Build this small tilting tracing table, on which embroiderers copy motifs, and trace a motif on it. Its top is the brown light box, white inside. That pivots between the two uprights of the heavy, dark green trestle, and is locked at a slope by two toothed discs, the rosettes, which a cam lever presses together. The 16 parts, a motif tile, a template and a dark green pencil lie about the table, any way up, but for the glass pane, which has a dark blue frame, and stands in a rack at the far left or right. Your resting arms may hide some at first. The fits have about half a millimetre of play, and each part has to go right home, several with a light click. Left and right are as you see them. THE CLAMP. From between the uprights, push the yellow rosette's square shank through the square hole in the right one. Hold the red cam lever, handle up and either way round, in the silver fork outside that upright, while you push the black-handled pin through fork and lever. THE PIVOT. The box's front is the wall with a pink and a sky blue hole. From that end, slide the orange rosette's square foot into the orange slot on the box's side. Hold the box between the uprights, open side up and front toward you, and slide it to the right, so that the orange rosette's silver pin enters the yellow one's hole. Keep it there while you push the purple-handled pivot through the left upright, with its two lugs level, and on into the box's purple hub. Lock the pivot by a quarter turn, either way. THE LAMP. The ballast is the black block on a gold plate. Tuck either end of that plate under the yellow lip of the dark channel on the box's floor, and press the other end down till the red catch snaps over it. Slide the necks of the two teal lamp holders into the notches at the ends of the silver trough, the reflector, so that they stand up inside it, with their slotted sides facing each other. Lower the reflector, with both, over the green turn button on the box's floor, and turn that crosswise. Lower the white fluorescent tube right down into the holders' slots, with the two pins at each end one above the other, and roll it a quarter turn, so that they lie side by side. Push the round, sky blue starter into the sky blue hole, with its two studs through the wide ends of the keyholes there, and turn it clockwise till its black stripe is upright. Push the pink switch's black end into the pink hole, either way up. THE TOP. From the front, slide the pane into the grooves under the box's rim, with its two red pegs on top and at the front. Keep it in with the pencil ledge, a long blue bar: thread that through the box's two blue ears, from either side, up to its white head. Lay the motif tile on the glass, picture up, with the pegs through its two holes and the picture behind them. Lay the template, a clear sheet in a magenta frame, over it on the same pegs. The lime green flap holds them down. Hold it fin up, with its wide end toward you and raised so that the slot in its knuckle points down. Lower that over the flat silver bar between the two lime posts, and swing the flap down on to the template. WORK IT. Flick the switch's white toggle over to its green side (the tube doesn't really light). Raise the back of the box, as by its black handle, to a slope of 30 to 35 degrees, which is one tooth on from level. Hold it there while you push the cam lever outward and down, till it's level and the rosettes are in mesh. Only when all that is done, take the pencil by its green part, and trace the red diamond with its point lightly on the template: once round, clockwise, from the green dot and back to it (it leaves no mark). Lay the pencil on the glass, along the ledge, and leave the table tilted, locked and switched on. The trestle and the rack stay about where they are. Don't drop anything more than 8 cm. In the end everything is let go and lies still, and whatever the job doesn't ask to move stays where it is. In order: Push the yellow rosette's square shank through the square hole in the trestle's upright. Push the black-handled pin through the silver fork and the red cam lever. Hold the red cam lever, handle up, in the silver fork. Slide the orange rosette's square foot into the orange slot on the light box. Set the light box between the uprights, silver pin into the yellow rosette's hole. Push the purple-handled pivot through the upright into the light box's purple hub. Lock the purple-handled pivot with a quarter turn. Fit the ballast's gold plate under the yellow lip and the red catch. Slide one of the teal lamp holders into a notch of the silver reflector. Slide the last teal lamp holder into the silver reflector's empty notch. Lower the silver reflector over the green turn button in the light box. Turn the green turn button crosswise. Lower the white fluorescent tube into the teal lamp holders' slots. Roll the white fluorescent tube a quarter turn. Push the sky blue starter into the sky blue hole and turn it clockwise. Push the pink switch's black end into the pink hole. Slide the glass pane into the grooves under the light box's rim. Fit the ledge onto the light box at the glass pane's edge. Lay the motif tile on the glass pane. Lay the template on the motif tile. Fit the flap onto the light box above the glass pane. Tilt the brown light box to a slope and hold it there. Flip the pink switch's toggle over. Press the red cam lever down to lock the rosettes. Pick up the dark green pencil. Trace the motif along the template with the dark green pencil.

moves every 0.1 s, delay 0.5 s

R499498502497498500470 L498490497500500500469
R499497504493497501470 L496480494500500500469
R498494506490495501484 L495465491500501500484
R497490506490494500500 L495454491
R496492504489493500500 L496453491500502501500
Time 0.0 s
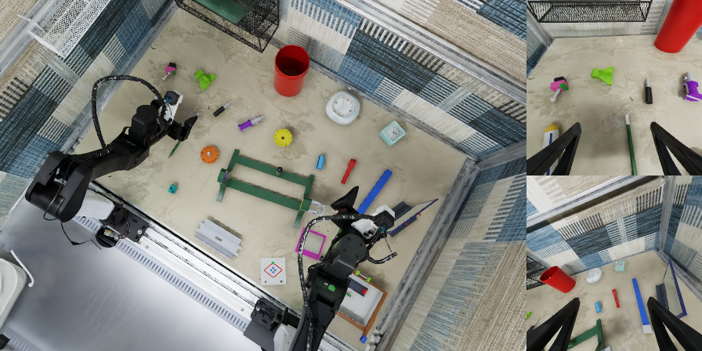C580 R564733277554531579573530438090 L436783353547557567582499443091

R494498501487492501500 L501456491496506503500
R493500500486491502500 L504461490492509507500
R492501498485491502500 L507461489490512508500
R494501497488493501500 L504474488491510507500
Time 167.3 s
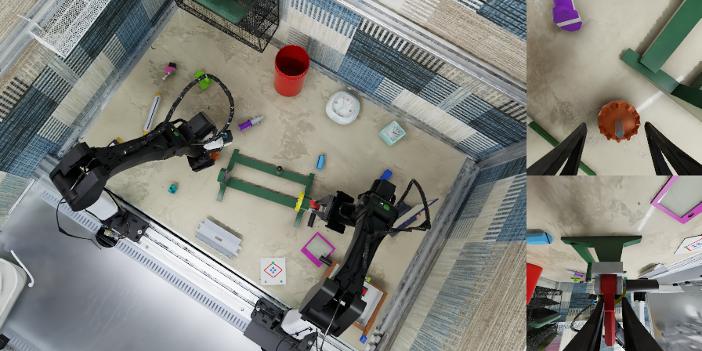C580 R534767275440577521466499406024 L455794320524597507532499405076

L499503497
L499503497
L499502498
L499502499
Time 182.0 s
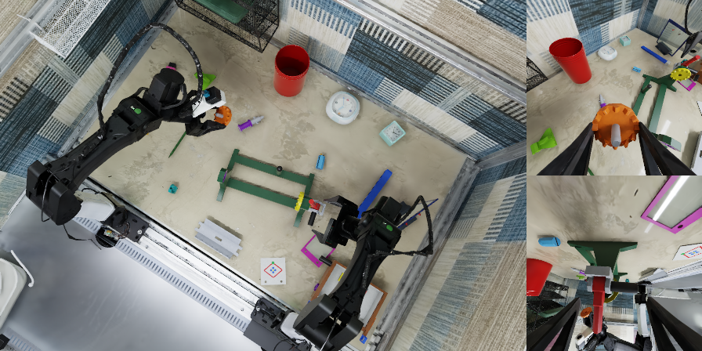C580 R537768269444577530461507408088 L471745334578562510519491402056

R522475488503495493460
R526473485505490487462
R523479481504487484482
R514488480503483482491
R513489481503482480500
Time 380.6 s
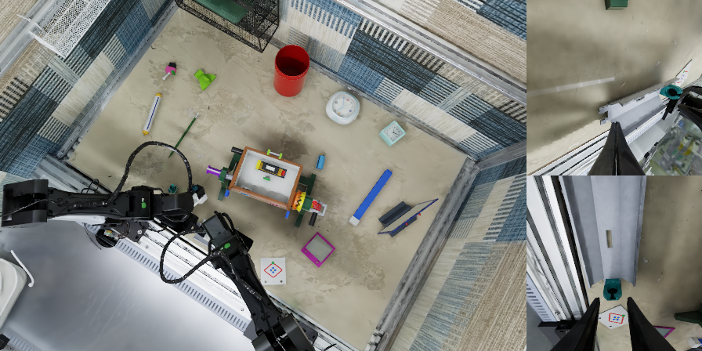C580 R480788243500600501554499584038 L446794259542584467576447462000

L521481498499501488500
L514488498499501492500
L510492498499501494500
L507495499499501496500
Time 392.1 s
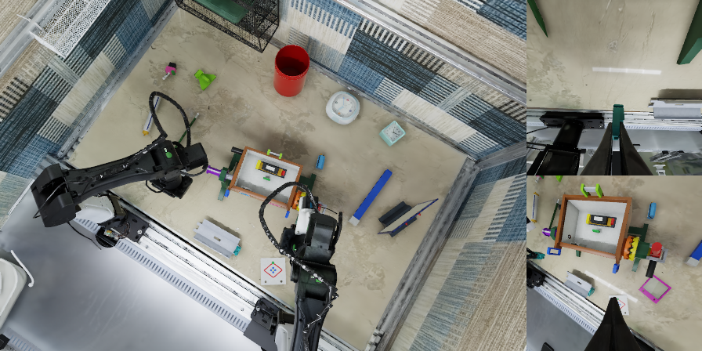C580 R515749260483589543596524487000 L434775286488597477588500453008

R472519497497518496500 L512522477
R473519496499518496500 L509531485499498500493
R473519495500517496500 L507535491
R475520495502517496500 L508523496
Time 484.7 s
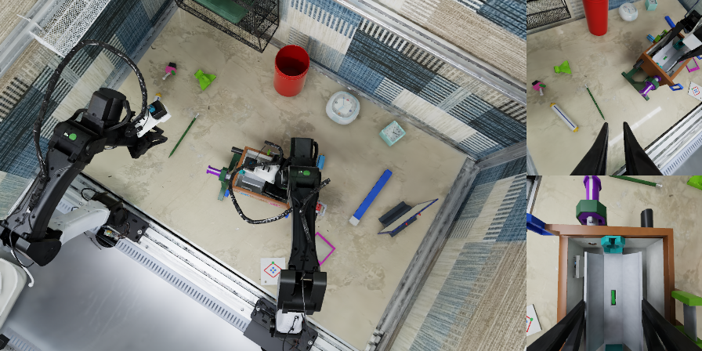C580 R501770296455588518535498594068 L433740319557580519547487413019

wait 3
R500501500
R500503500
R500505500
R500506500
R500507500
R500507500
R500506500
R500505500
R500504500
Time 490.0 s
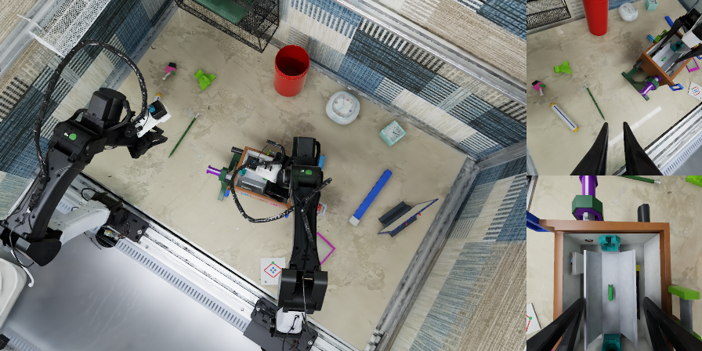C580 R503769296456588519536498593079 L433740319557580519547487413019

R502508492496498496500
R502508495497498497500
R502507496498498497500
R501507497498499497500
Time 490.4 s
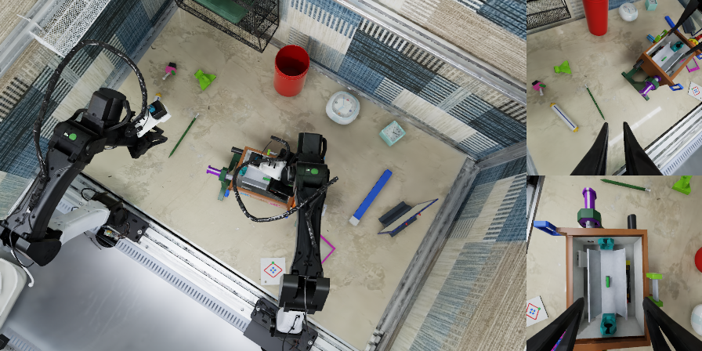C580 R505762296458589520537497593079 L433740319557580519547487413019

R500505497
R500504498
R500503498
R500502499
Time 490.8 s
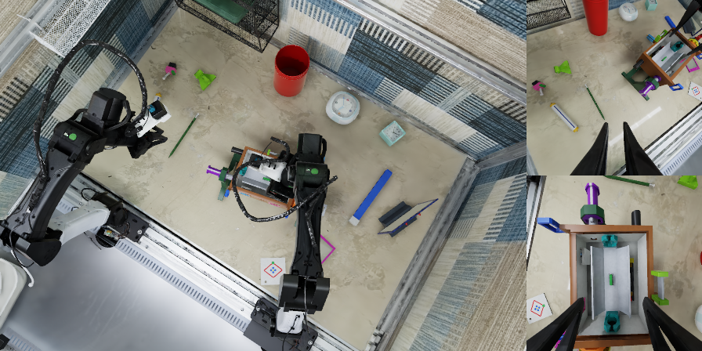C580 R506762295459589517536499593079 L433740319557580519547487413019

hold
hold
hold
hold
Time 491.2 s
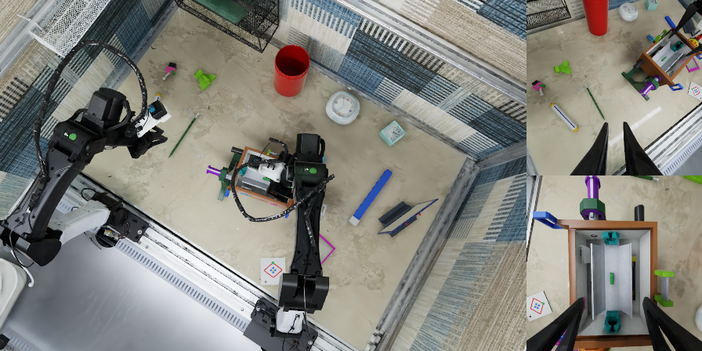C580 R506763295461591516536499593079 L433740319557580519547487413019

R498498501499500496460
R496497502497500492460
R493498503496500488460
R492498505496501486475
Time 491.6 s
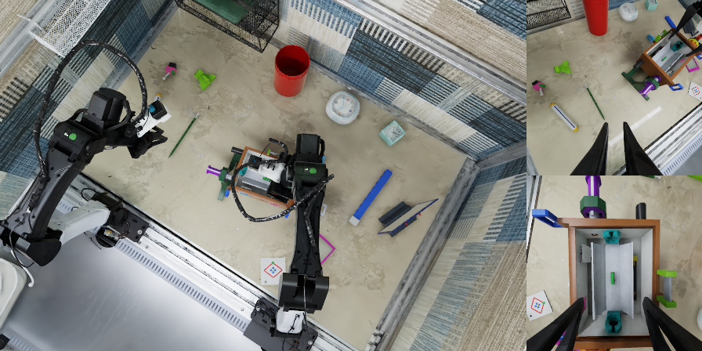C580 R506764294461591516536499593079 L433740319557580519547487413019

R496501502497502489485
R501504501498503492500
R504505502499504495500
R504506503500503497500
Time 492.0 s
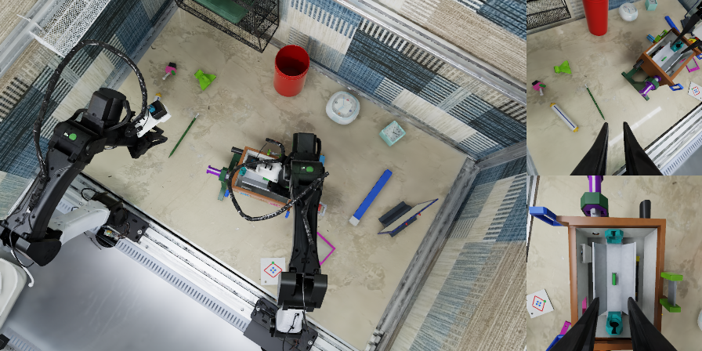C580 R505764294464593513534500594034 L433740319557580519547487413019

R501508503500503498500
R499508503
R499505504
R499502505
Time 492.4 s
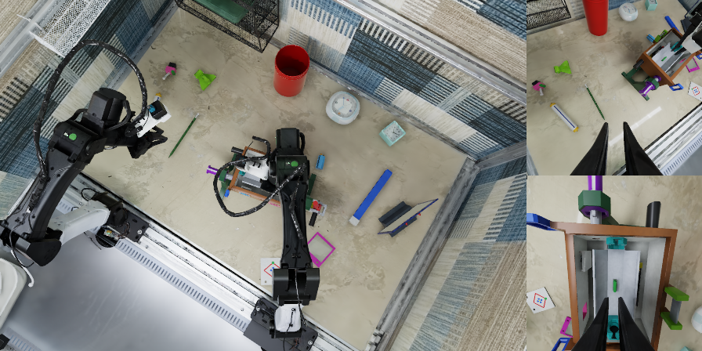C580 R502765295474596510532499595015 L433740319557580519547487413019

R500500505
R500500504
R500500503
R500500503
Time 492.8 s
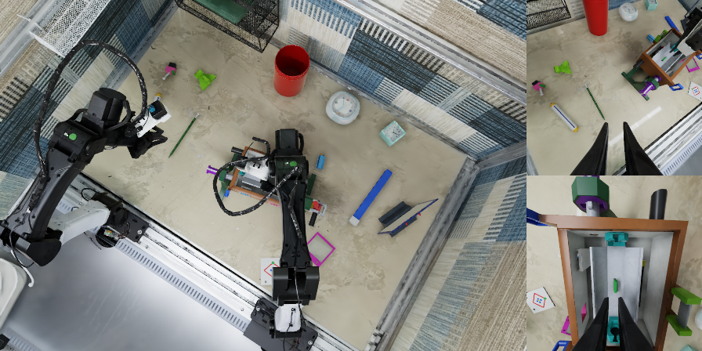C580 R502768294476597509533500594015 L433740319557580519547487413019

R500500503
hold
hold
hold
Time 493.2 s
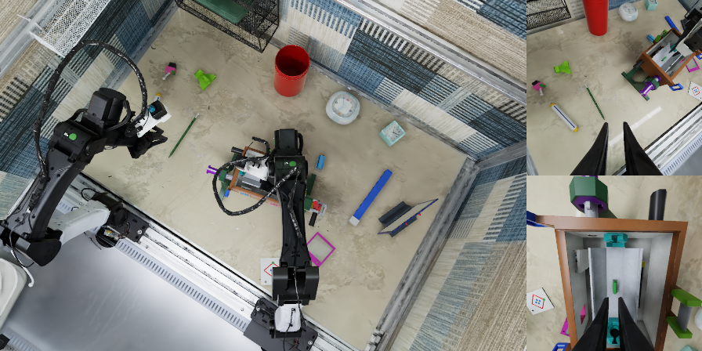C580 R502768295476597509534499594015 L433740319557580519547487413019

hold
hold
hold
hold
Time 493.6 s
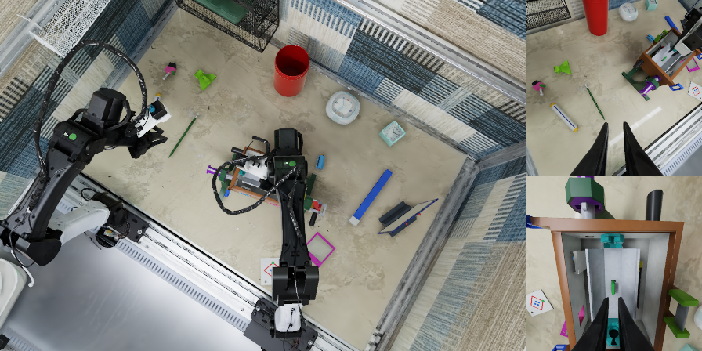C580 R502768295476597510535499594015 L433740319557580519547487413019

hold
R499505502
R497510503501499500500
R497511503
R497512501
R498510501
R499508501
R498507501
R498507501
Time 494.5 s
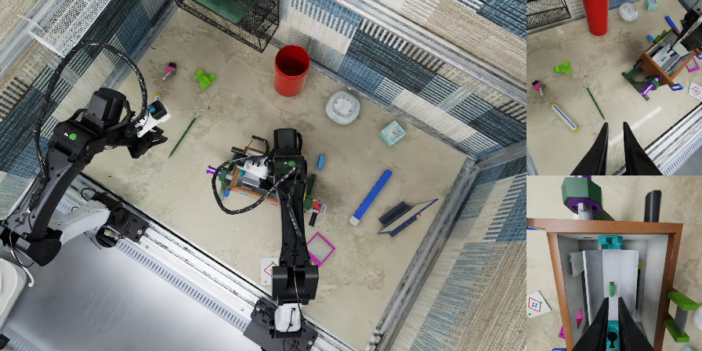C580 R502769296476596511535498594015 L433740319557580519547487413019

R498509500
R498511498499500500500
R499507499
R500505499
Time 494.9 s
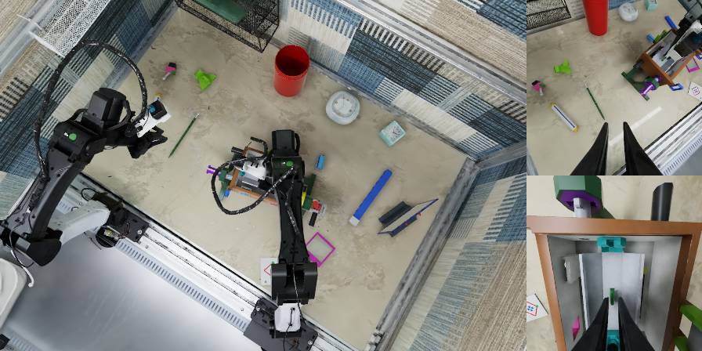C580 R501772296476596511534498594015 L433740319557580519547487413019

R500503500
R500502499
R500502499
R500502498
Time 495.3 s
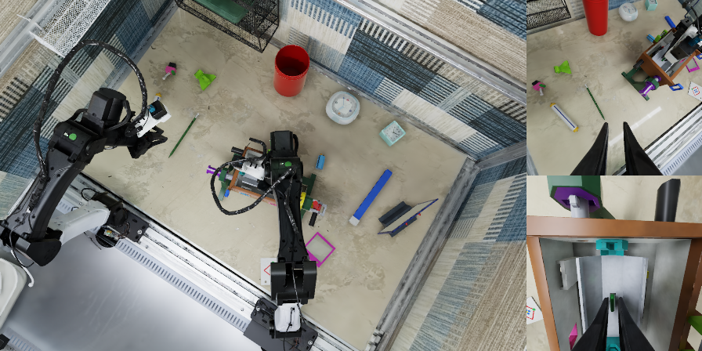C580 R500774296476596511534498594015 L433740319557580519547487413019

R500502498
R500502499
hold
hold
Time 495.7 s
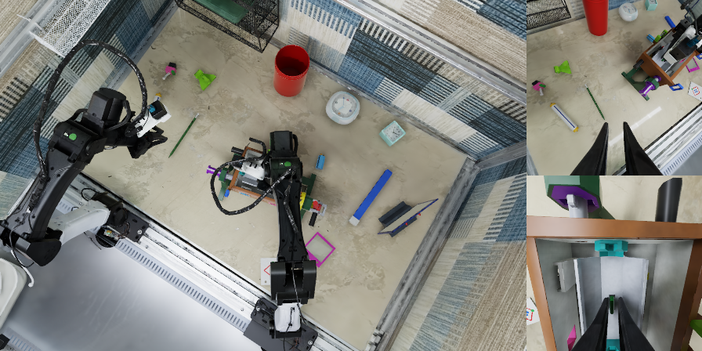C580 R500775296476596511534498594015 L433740319557580519547487413019

hold
R500500500500500500486
R500500500500500500486
hold
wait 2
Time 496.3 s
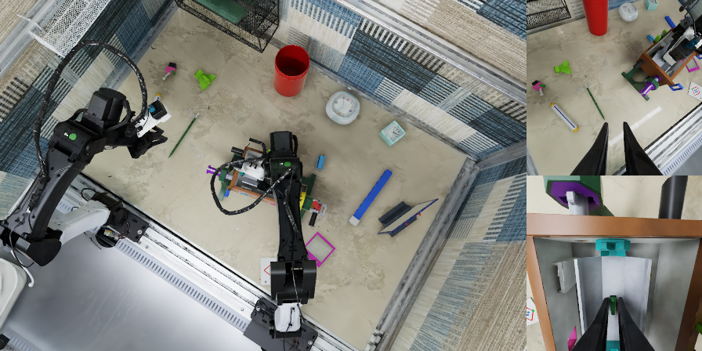C580 R500775296476597510534498594015 L433740319557580519547487413019

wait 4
R501500502500506500496
R501499504501511500496
R501499505501517500496
R502500503501520500496
R502500503501522500496
R502500503501523500496
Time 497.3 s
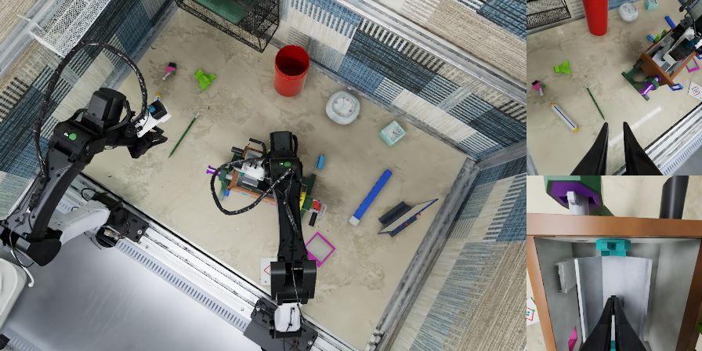C580 R500775296476597510534499594006 L433740319557580519547487413019

R502500503501524500496
R502500503501524500496
R502500503501524500496
R503499503501524500496
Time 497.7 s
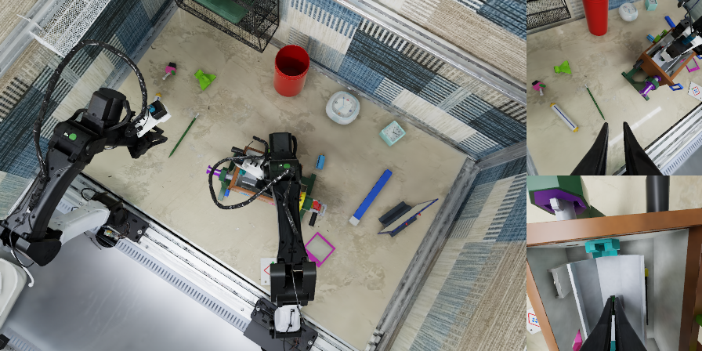C580 R500775296478597513547499588006 L433740319557580519547487413019

R503499502501524500496
R503500502501524500496
R503500502501524500496
R503500502501524500496
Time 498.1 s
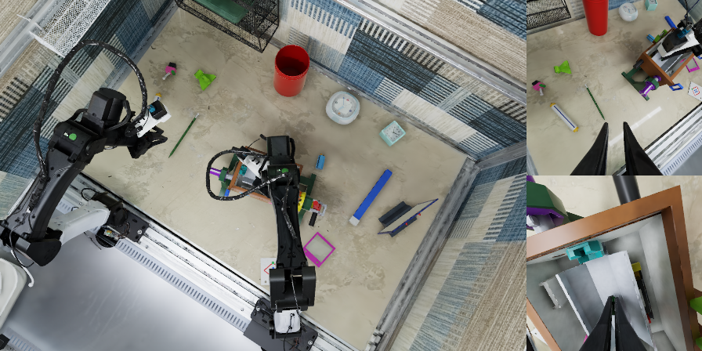C580 R500775296481597518567499574006 L433740319557580519547487413019

R503500501501524500496
R503500501501524500496
R503500501501524500496
R503500501501523500496
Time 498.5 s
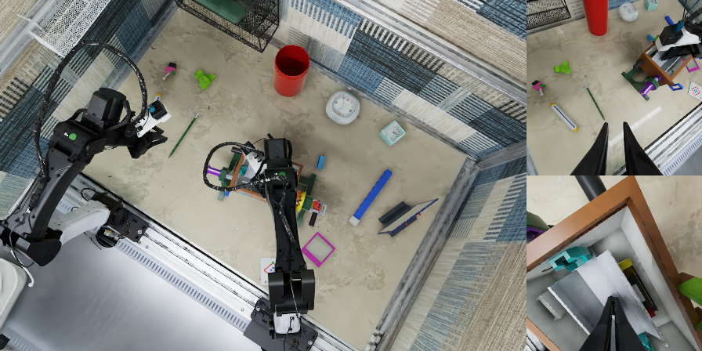C580 R500775297485597521580499560006 L433740319557580519547487413019

R504500500501523500496
R504500500502523500496
R504500500502524500496
R503500500501524500496
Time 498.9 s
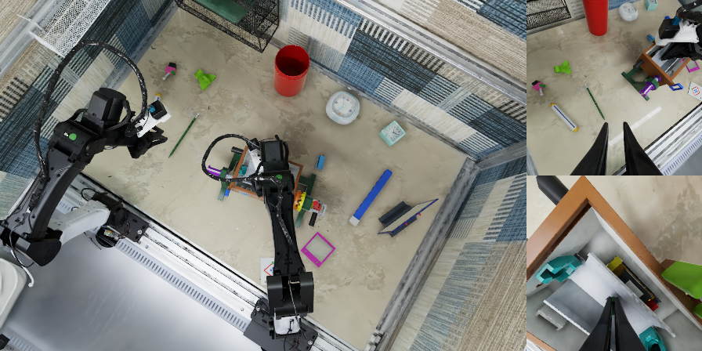C580 R501775297491597524592499538006 L433740319557580519547487413019

R503500499501524500496
R504500499501524500496
R504500499501524500496
R504500499501523500496
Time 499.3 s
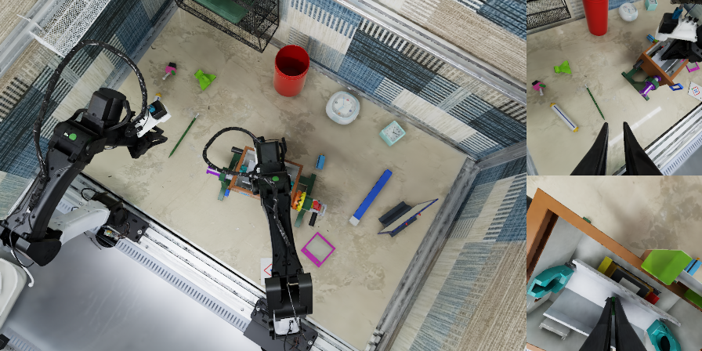C580 R501775297496597526598499520006 L433740319557580519547487413019

R503500498500523500496
R503500498500523500496
R503500499500522500496
R502499500500520500496
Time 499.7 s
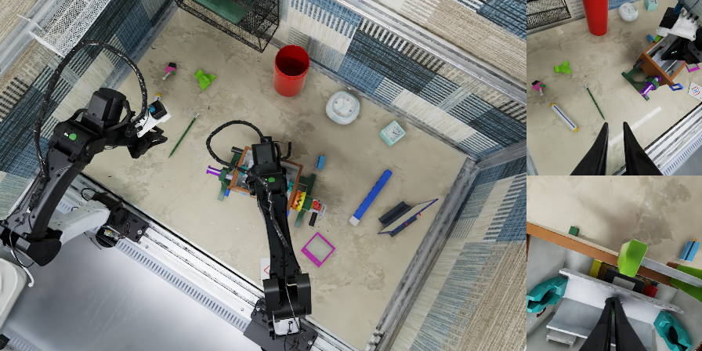C580 R501775297502596526600499495006 L433740319557580519547487413019

R502499500500516500496
R501499501500512500496
R501499500500508500496
R501499501500505500496
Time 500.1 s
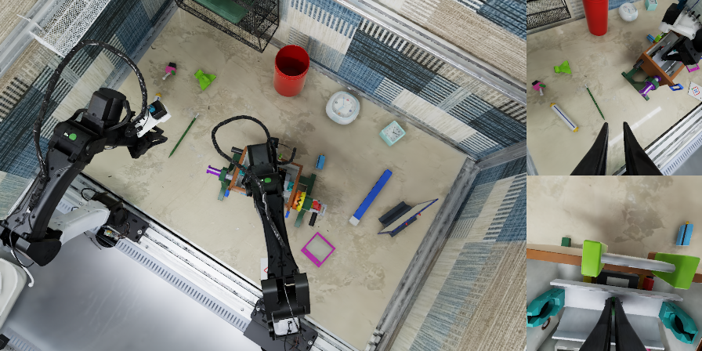C580 R501775297507596527597499477006 L433740319557580519547487413019

R500499501500504500496
R500499501500504500496
R501499501500504500496
R500499501500504500496
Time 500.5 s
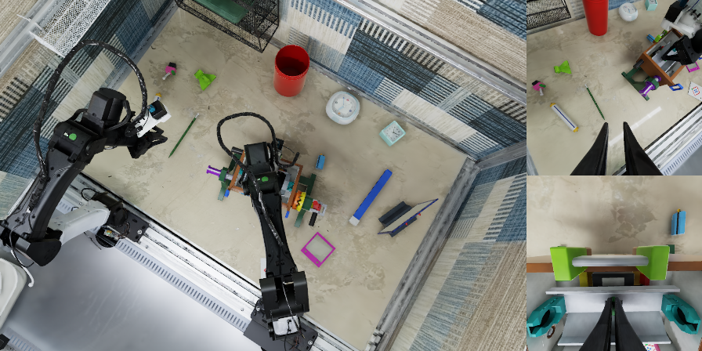C580 R501775297510596525593499464006 L433740319557580519547487413019

R500499501501504500496
R500499501501503500496
hold
hold
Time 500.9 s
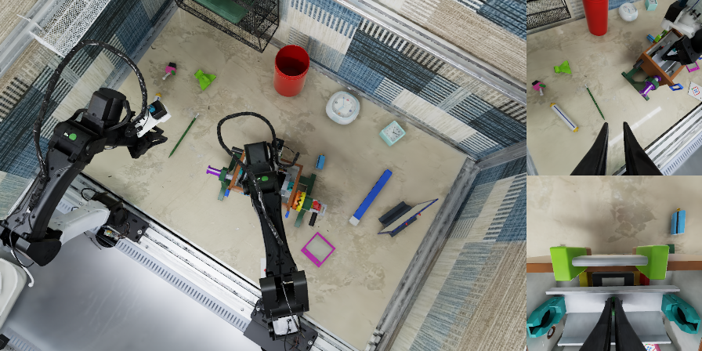C580 R501775297511596525593499463006 L433740319557580519547487413019

hold
R500499500500502501514
R500500500500501501508
R500499500500499500505
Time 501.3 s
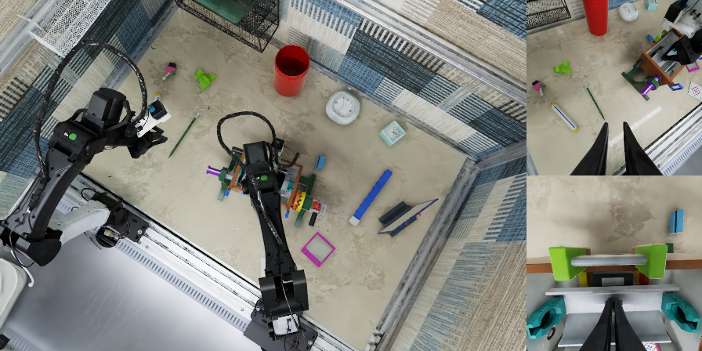C580 R501775297512596525593498462006 L433740319557580519547487413019

R500498501500495499500
R500497501500494499500
R500497501500494499500
R500497501500495499500
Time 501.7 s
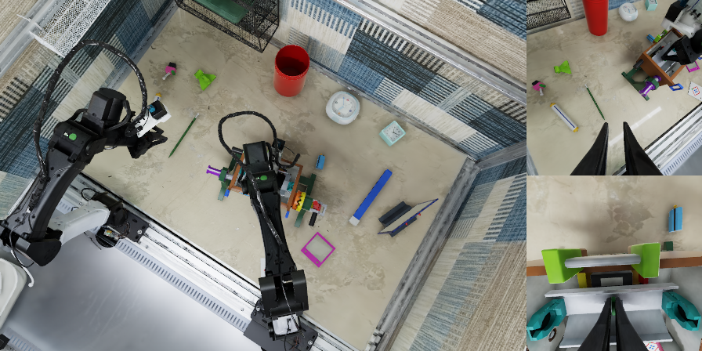C580 R501776297512596524590499456016 L433740319557580519547487413019

R500497501501496500500
R500497501
R500497501
R500497501
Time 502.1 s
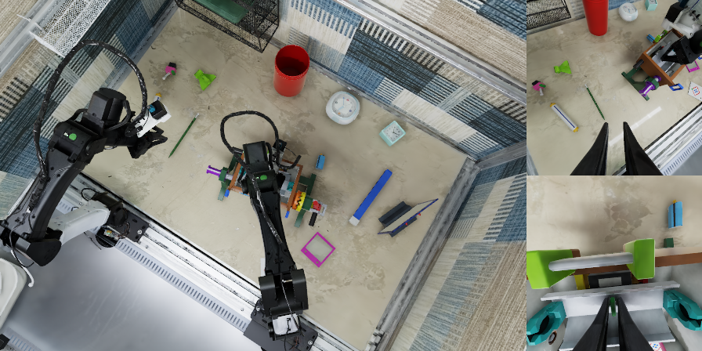C580 R502776297512596523590499457014 L433740319557580519547487413019

R501497501
R501497501
R501497501
R501498501
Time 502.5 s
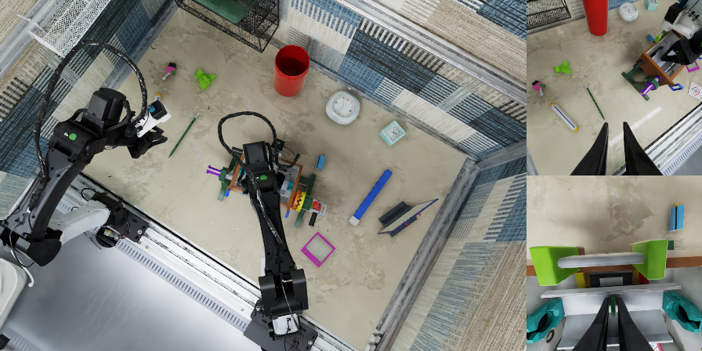C580 R501776297512597523592498460014 L433740319557580519547487413019

R501498500
R500498499
R500498499
R500498499
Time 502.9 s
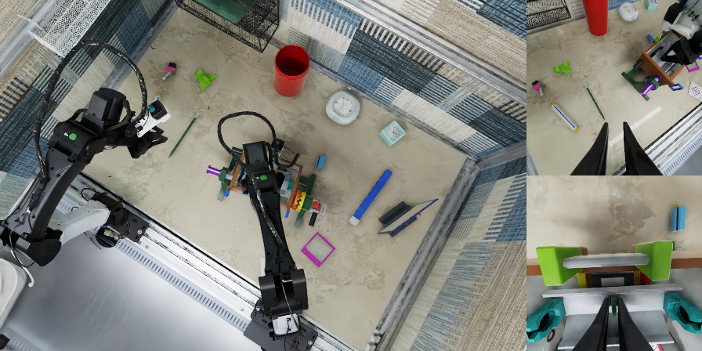C580 R501776297511596524592499461014 L433740319557580519547487413019

hold
hold
hold
hold
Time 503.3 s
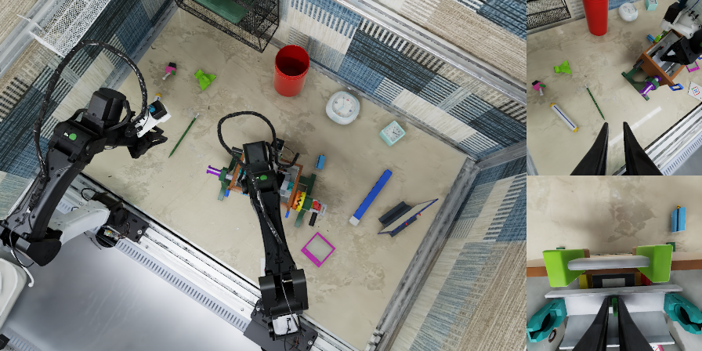C580 R501775297511596525592499461014 L433740319557580519547487413019

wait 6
R500493497 L496505506500497502521
R499485495 L492509512499494503521
R498477494 L487515519498489506512
R497471495 L482520526497486508500
R499464494 L478526529497483509500
